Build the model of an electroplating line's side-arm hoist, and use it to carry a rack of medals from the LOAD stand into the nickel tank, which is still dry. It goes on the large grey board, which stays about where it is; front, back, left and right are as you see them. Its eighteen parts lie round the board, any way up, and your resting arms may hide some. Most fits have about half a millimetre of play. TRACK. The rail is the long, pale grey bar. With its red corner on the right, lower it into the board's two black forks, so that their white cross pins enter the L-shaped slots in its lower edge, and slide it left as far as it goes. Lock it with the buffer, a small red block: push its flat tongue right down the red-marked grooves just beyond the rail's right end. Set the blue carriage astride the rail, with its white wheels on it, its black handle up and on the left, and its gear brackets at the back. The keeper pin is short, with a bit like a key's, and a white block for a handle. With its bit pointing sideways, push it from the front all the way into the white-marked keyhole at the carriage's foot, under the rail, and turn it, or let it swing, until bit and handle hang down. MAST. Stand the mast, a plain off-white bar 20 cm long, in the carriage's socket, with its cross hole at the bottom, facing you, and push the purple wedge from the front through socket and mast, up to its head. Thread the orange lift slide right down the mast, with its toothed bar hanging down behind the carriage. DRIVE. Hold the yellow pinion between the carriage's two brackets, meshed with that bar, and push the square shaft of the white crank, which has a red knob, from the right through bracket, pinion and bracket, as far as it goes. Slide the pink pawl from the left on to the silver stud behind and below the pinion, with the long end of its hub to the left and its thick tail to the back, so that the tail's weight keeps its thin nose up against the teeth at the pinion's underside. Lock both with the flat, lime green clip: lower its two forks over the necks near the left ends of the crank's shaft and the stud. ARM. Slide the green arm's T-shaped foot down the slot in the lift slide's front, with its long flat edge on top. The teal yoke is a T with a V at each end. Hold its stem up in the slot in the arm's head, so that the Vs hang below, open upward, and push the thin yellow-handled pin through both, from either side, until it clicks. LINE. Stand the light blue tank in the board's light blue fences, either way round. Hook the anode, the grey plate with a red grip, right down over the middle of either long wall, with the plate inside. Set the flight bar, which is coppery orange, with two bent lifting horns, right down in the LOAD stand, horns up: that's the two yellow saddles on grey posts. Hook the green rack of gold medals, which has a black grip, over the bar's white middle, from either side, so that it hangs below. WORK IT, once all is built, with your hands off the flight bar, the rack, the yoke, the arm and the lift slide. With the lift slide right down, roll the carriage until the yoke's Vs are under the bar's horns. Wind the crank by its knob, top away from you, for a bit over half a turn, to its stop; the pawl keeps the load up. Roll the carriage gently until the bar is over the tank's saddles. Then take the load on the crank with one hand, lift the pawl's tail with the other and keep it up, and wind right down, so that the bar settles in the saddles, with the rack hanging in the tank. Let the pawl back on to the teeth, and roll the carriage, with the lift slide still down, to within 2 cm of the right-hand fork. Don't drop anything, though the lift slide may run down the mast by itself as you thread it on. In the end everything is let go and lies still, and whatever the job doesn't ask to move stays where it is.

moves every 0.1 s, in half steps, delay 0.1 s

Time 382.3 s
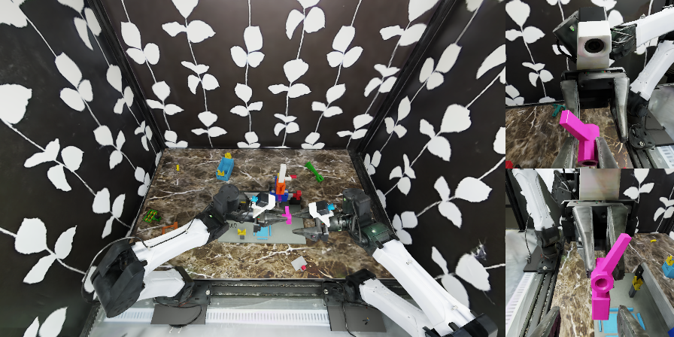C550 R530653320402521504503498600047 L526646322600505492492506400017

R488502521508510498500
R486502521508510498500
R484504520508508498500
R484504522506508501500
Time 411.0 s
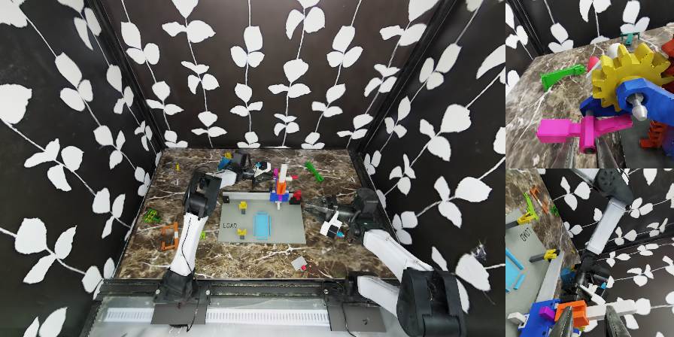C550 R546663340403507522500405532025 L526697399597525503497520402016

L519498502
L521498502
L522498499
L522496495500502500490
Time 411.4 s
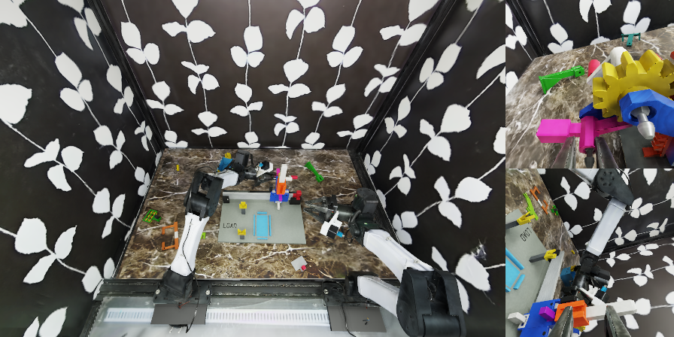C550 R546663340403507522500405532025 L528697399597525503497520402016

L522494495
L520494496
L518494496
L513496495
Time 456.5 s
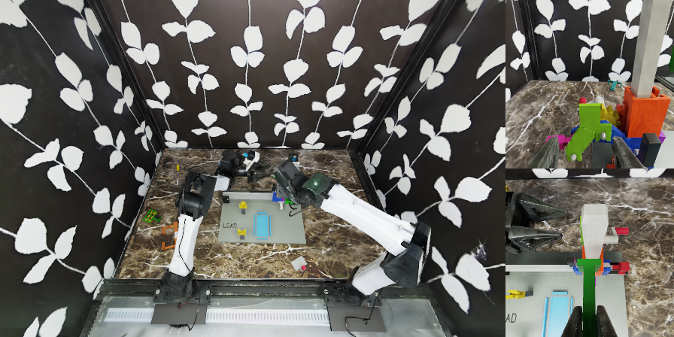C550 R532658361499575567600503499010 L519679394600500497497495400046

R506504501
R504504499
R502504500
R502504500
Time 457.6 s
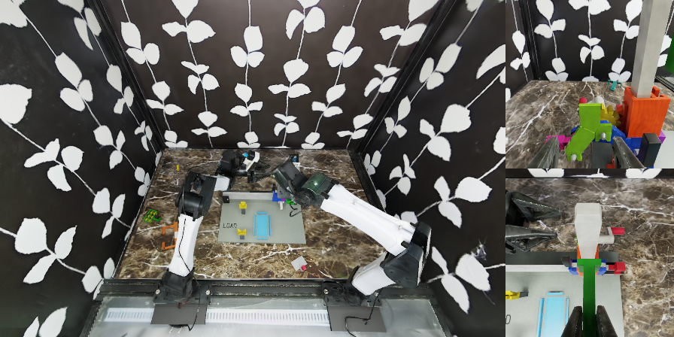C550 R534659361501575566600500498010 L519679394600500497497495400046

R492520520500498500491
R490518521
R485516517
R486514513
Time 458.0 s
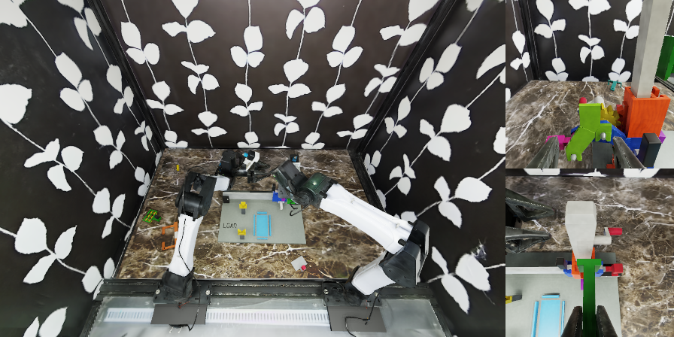C550 R535661363503575566600499497010 L519679394600500497497495400046

R486512509
R488514509
R487518507
R487522507
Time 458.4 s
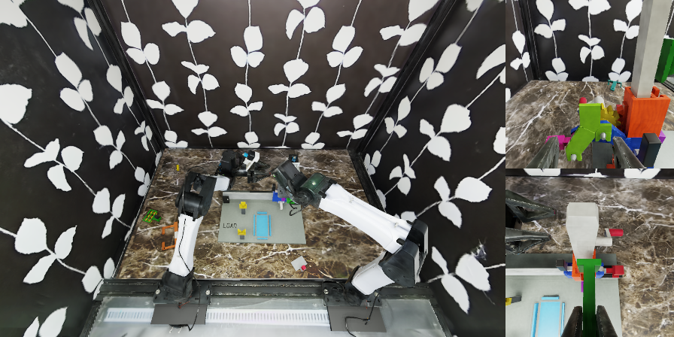C550 R535662363503575567600498497010 L519679394600500497497495400046

R487522505
R487516507
R487512507
R485506507
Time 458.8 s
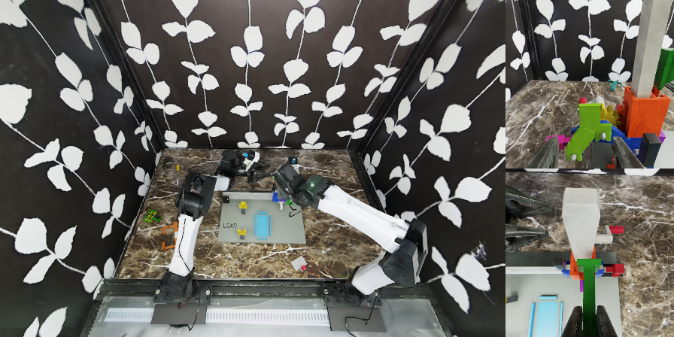C550 R535664363503575566600498497010 L519679394600500497497495400046

R487506505
R487506505
R487506505
R489506504
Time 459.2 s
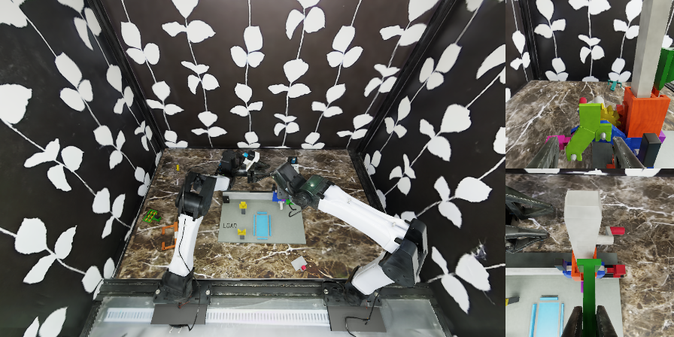C550 R534664364503575567600498497010 L519679394600500497497495400046

R490508502
R494506501
R496504499
hold
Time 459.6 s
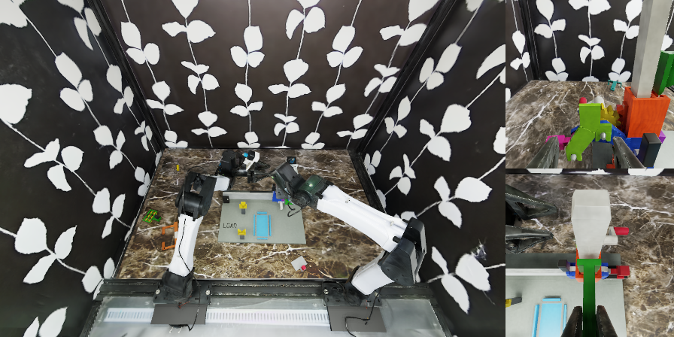C550 R533665364502575566600500498010 L519679394600500497497495400046

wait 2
R500502500
R500504500
R500508500498502500491
R500510500
R500510500
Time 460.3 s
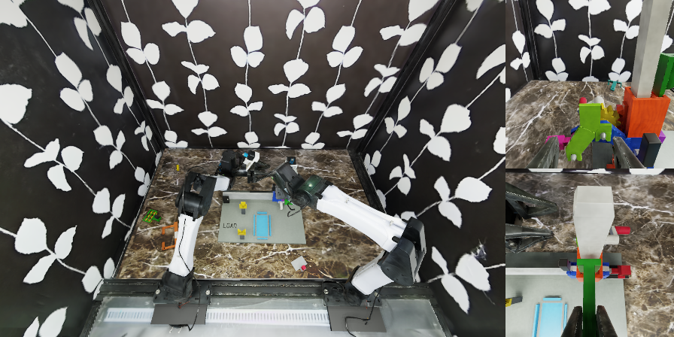C550 R533665364501575566600500498010 L519679394600500497497495400046

R502510500
R502506500
hold
hold
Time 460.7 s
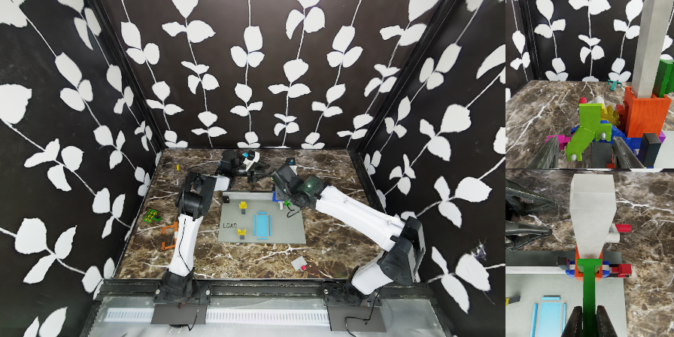C550 R533667364502576566600499498010 L519679394600500497497495400046

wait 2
R500508500
R500516498
R500522498
R498522498
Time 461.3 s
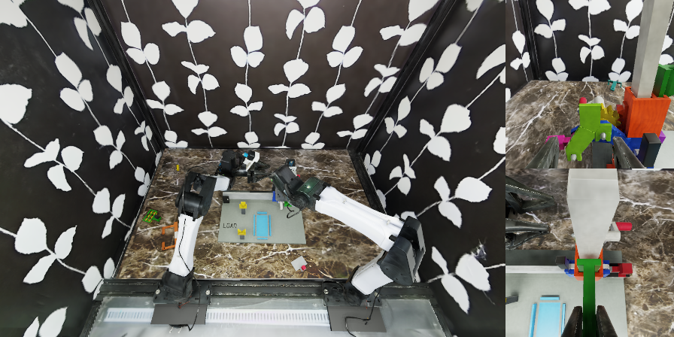C550 R533669364502576565600499498010 L519679394600500497497495400046

R498518498
R496516499
R496516499
R498516498
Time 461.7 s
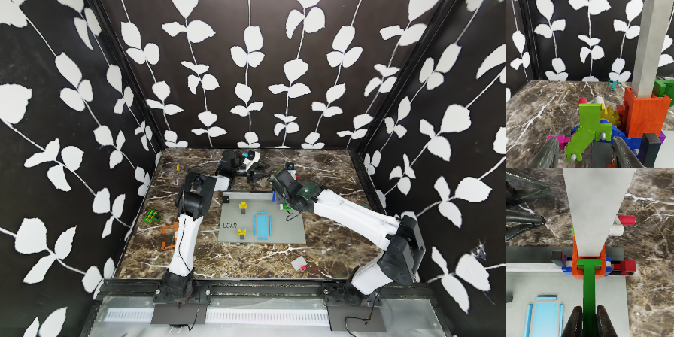C550 R533673364502576565600498498010 L519679394600500497497495400046

R498510500
R498508498
R498508498500502502491
R498510498
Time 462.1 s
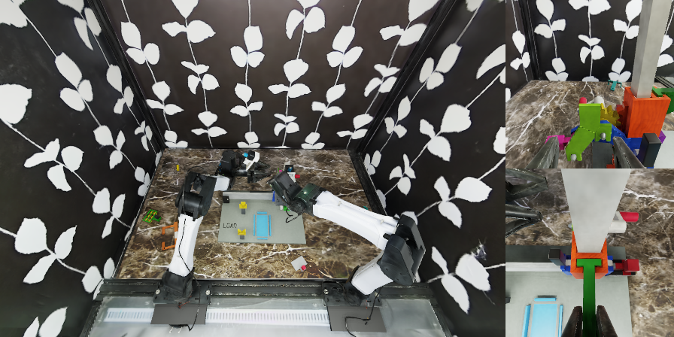C550 R533676364502576565600499498010 L519679394600500497497495400046

R500512498498500500491
R501514496
R499514494
R499510494
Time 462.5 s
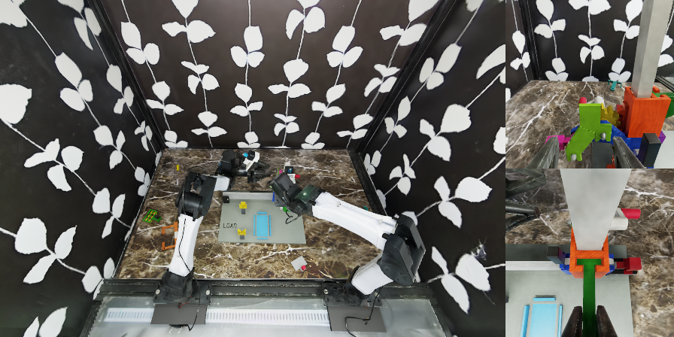C550 R533678363502576565600499498010 L519679394600500497497495400046

R499508494
R501508494
R501508494
R501508494
R501508496
R501508496
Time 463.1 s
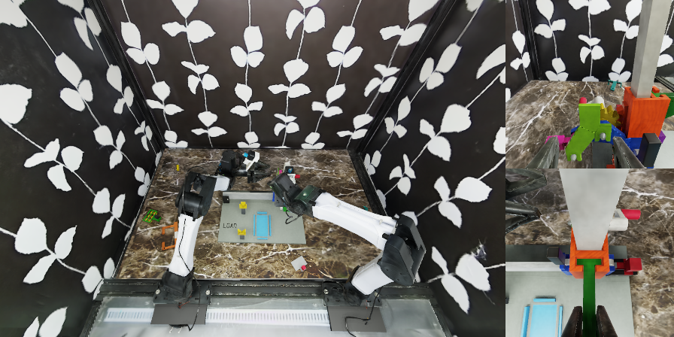C550 R533678363502576565600500498010 L519679394600500497497495400046

R501508496
R501508496
R501508496
R501508496
R501506496
R501506496
R501506496
R502506498
R503506497
R503506497
R502506498
R502506498
R502506498
R503504497
R500502500
R498498502502500500491
R498498500502500500524
R498498502502500500524
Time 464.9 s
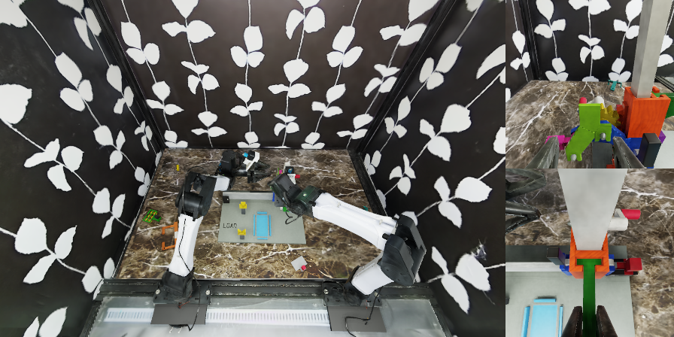C550 R533678363502576565600500498012 L519679394600500497497495400046

R501494504502500500518
R496476511509500502500
R495466513511502506500
R493464516513502505500
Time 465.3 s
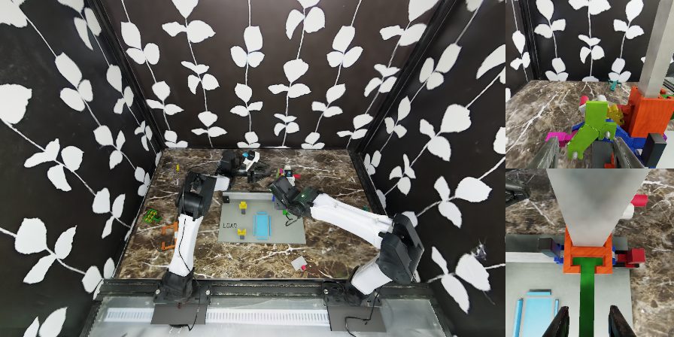C550 R534682362503579562600497499032 L519679394600500497497495400046

R494458510511502506500
R495452503511502506500
R495444495511502506500
R497438486511502504500
R499430478511502504500
R502426471509504504500
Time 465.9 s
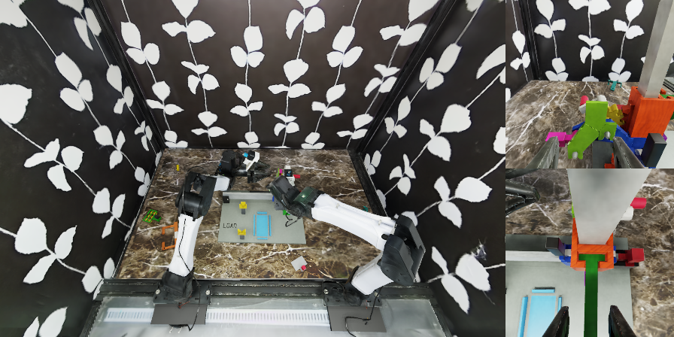C550 R533679360502578562600498499032 L519679394600500497497495400046

R504440479509504502500
R506456490507504503500
R510470498506504501500
R509474502506504501500
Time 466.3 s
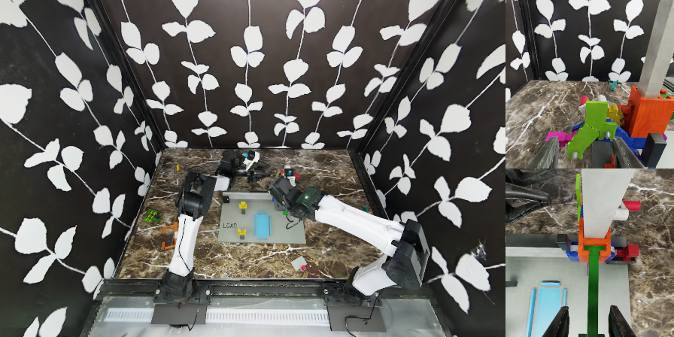C550 R532674357501577563600499500032 L519679394600500497497495400046

R505472503507504503500
R505472505509504502500
R503472505507502505500
R501478504507502503500
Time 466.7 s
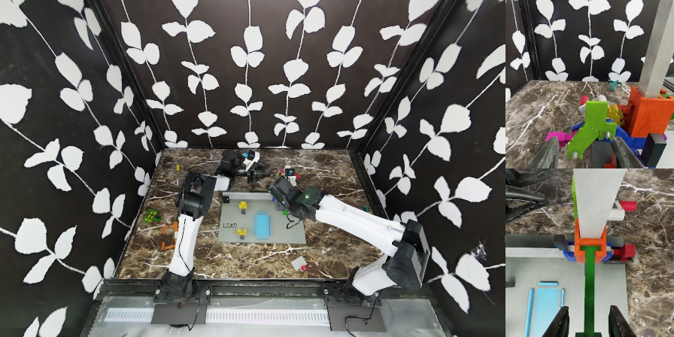C550 R533673357502577564600498499032 L519679394600500497497495400046

R498486502
hold
R500504498
R500506498
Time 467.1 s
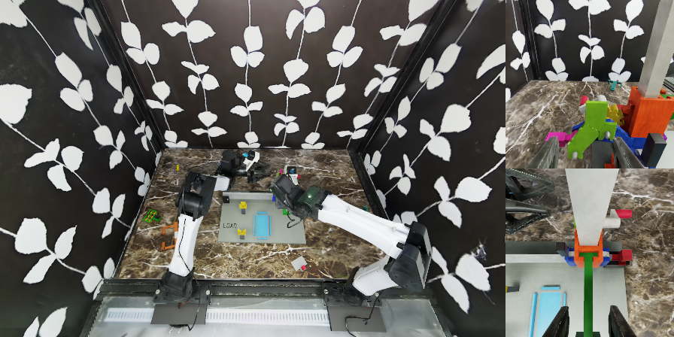C550 R533670357502575566600500498032 L519679394600500497497495400046

R500506498
R500506498
R500504498
R500504498
R500504500
R500504500
R500504500
R503494493498500498540
R503482487497498497540
R520468489495494487539
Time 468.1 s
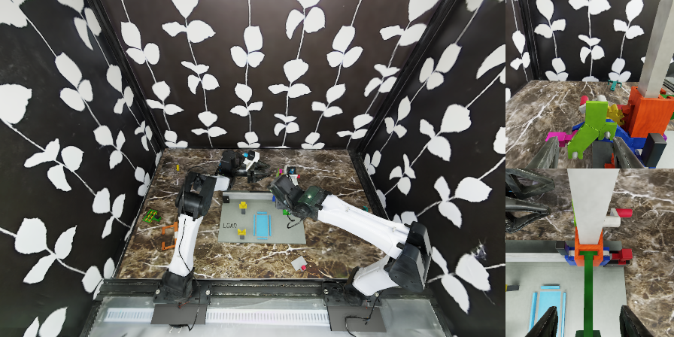C550 R533670356502576565600499498061 L519679394600500497497495400046

R535452499495492478520
R563454517492486463510
R585464533487480450500
R608482546481476441500
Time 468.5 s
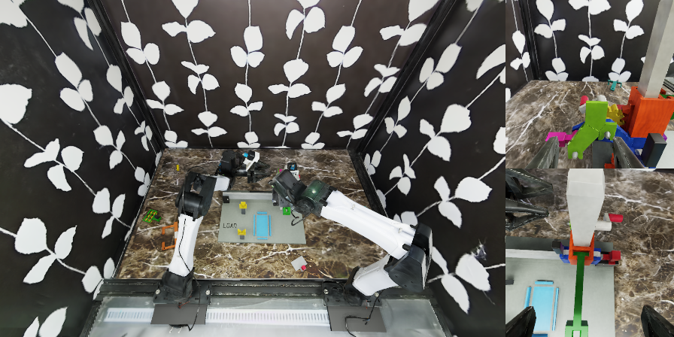C550 R537663357506577564600490502090 L519679394600500497497495400046

R613494551474472436500
R615508551467466433500
R615512549462464437500
R618516544458460439500
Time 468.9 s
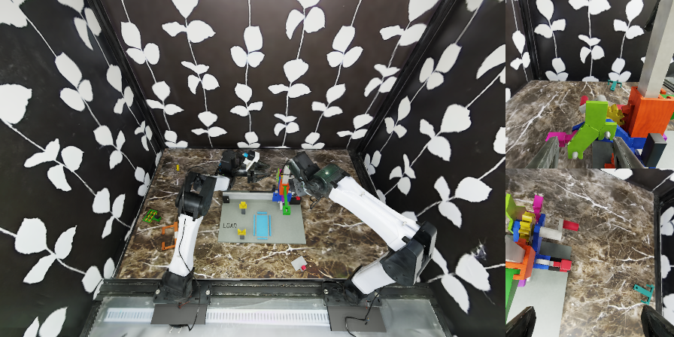C550 R556661366523579557593465511090 L519679394600500497497495400046

R620514542455458444500
R622520535450458449500
R623524531447456454500
R624534522443456461500
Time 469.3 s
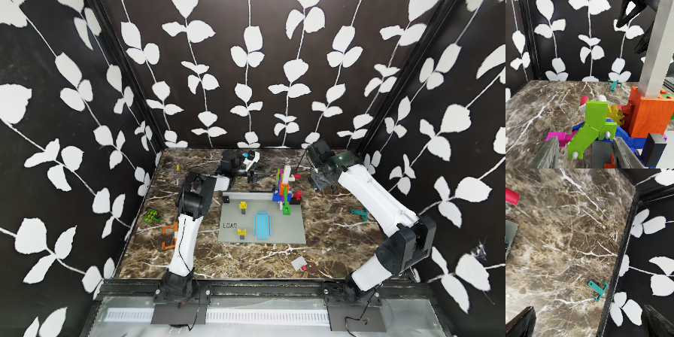C550 R578662373538580545578445531090 L519679394600500497497495400046

R622540515439456466500
R616550508437456475500
R613558502434456479500
R607572491432456486500
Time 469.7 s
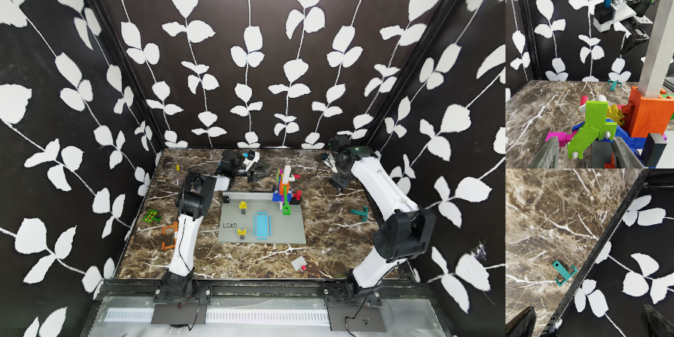C550 R600667375548583528562445555090 L519679394600500497497495400046

R601582484431458492500
R586600473431460501500
R574616466430464507500
R552626456435470512500
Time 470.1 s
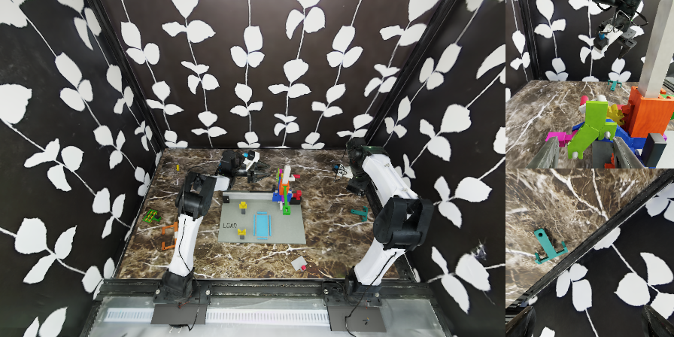C550 R618678372551586508551463578090 L519679394600500497497495400046

R537628453440474515500
R517612455450480515500
R506598460460486515500
R499576467470490513500
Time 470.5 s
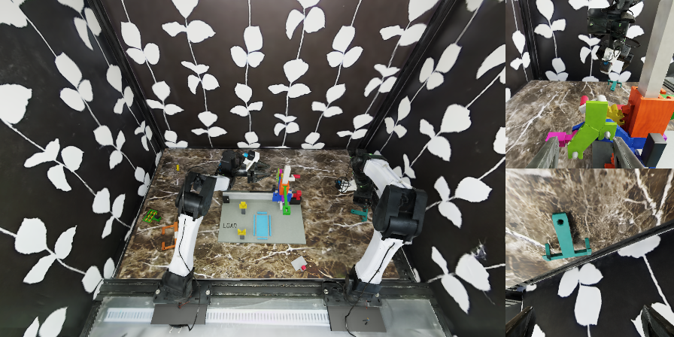C550 R626694366548587489544487589090 L519679394600500497497495400046

R498562470476492513500
R497544478482494512500
R496534482486496511500
R495528485488498511500
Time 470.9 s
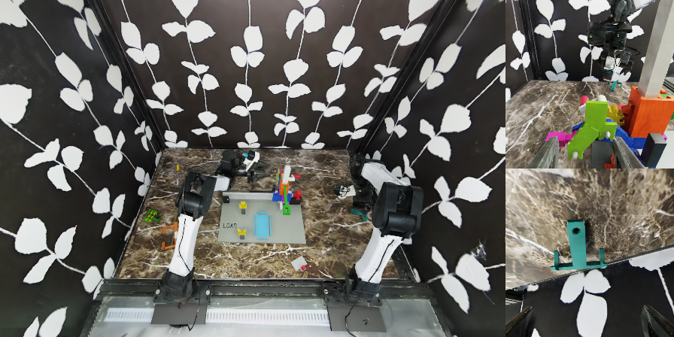C550 R626700363547587484542494591090 L519679394600500497497495400046

R495528485488498511500
R494528483488498511500
R494528483488498509500
R495524485490498508500
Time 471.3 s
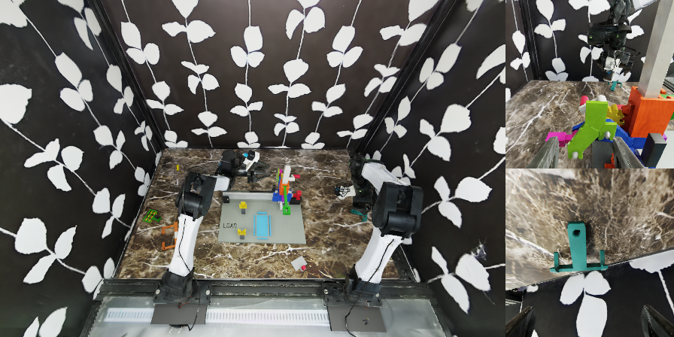C550 R626701363546587483541496591090 L519679394600500497497495400046

R494514489493498506500
R497504495
R499500496
hold
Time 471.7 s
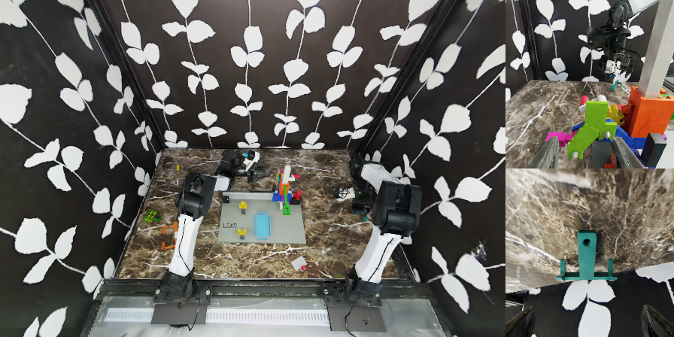C550 R626703362544588481541500591090 L519679394600500497497495400046

hold
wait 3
R505508495
R511518494
R517530494
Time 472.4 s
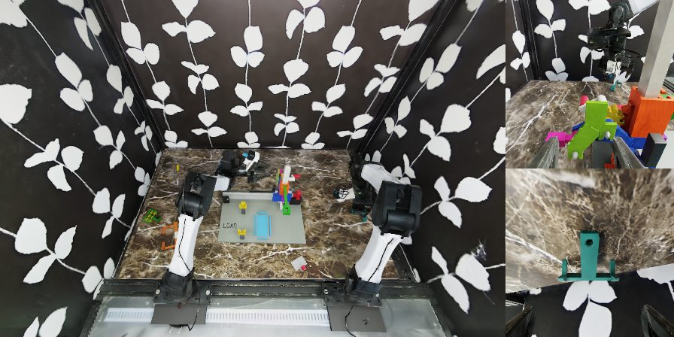C550 R626704361543588480541501591090 L519679394600500497497495400046

R521536502
R522538508
R521536510
R515526513505498497500
